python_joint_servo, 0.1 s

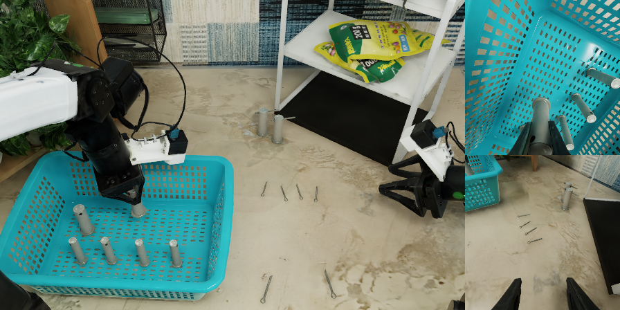R joints -22 84 35 -20 -63 -69, 290 -256 96, 45 78 -43, 86 -50 0, 49. L joints -22 83 61 -59 6 45, 247 184 108, 7 -16 -98, -93 -38 0, 19. Camera -244 0 713, 69 2 -72, 2 -100 -2
right.servo_j([-0.376, 1.475, 0.617, -0.356, -1.103, -1.203])
right.gripper.move(0.049)
left.servo_j([-0.390, 1.454, 1.063, -1.033, 0.113, 0.792])
left.gripper.move(0.019)

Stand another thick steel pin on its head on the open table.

right.servo_j([-0.372, 1.474, 0.632, -0.384, -1.113, -1.199])
right.gripper.move(0.050)
left.servo_j([-0.587, 1.498, 1.367, -1.265, 0.052, 0.416])
left.gripper.move(0.000)
